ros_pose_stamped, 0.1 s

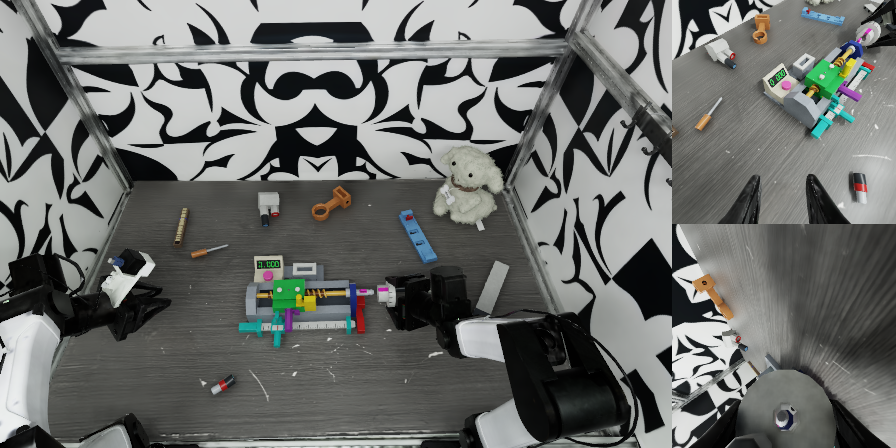R 328 -177 65, 63 53 -57, -66 -2 -75, 62. L 248 281 197, 55 -61 -58, -75 -66 -1, 30. Camera -130 -47 861, 64 -1 -77, -1 -100 0
right_pose: {position: {x: 0.3275, y: -0.1771, z: 0.0648}, orientation: {x: -0.706, y: 0.535, z: -0.103, w: 0.452}}
right_gripper: {position: 0.0618}
left_pose: {position: {x: 0.2484, y: 0.2810, z: 0.1975}, orientation: {x: 0.809, y: -0.366, z: 0.422, w: 0.184}}
left_gripper: {position: 0.0297}

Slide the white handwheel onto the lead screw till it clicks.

right_pose: {position: {x: 0.3286, y: -0.1744, z: 0.0649}, orientation: {x: -0.708, y: 0.530, z: -0.106, w: 0.455}}
right_gripper: {position: 0.0476}
left_pose: {position: {x: 0.2483, y: 0.2810, z: 0.1974}, orientation: {x: 0.808, y: -0.366, z: 0.422, w: 0.184}}
left_gripper: {position: 0.0300}
